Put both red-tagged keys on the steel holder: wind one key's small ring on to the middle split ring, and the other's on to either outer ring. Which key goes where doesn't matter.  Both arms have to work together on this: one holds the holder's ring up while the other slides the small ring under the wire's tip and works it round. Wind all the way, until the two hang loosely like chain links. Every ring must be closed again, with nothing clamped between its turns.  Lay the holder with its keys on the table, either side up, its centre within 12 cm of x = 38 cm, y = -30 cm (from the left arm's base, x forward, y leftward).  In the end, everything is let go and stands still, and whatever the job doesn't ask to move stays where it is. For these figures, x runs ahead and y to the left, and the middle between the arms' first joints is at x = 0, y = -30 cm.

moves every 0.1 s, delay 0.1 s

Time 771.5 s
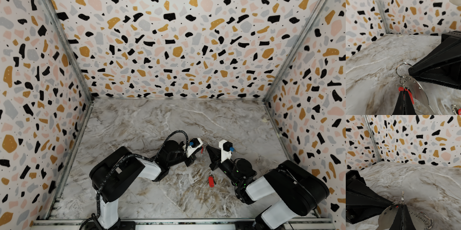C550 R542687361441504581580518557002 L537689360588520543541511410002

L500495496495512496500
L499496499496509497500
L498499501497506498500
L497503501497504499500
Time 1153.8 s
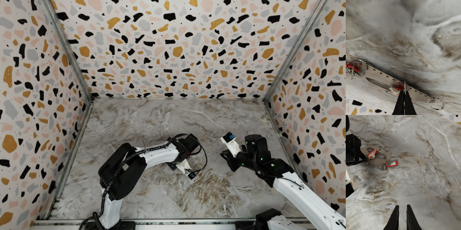C550 R557684350454569556578500563012 L506715356496593536427522435002

L495498507508496503500
L496498507507497502500
L497497506506498502500
L498497505504498501500
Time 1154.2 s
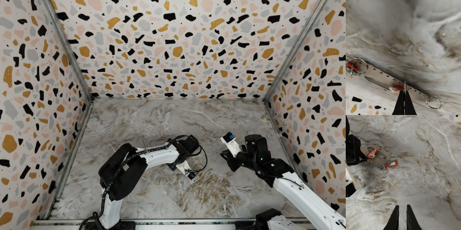C550 R557684350454569556578500563012 L505715357493592540428523434002

L499496503
L500498501
hold
hold
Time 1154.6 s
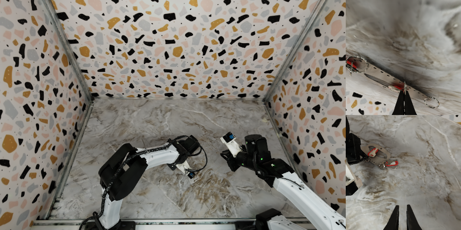C550 R557684350454569556578500563012 L505714358492590542429524434002

hold
L500499499500501499514
L501500500500501499507
L502500498499501499500
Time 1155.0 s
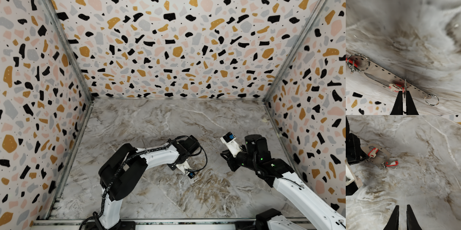C550 R557684350454569556578500563012 L505715358492590542429524434012

L503500497498502499500
L504501496493504495500
L505502495489506492500
L505501494485508488500
